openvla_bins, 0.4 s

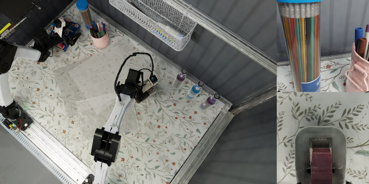R 32 0 1108, 43 3 90, 51 81 -27, 41. L -355 -352 1166, 78 -57 27, 63 74 -23, 84. Camera 1120, 0 -29 -96

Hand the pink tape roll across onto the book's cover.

129 128 128 129 129 128 111 125 163 128 125 125 157 233
